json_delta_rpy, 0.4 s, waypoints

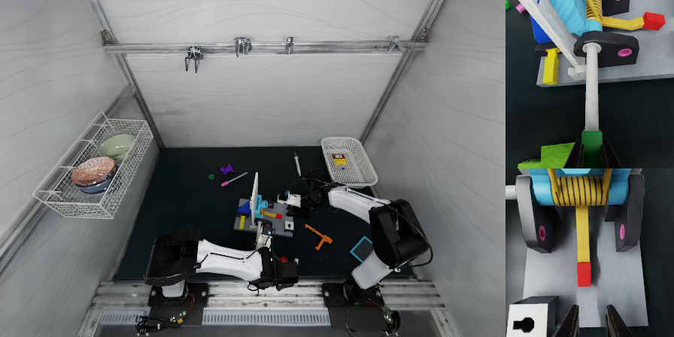R 292 -109 74, 10 58 -81, 99 -16 1, 21. L 140 28 79, 71 9 -70, -13 -96 -25, 16. Camera -134 37 862, 65 1 -76, 0 -100 -1

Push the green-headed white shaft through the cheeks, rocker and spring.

{"right": {"position": {"x": -7.3, "y": 1.7, "z": 4.8}, "rotation": {"roll": 1.0, "pitch": 0.3, "yaw": 1.1}, "grip": 0.21}, "left": {"position": {"x": 0.2, "y": 0.0, "z": -0.3}, "grip": 0.00}}
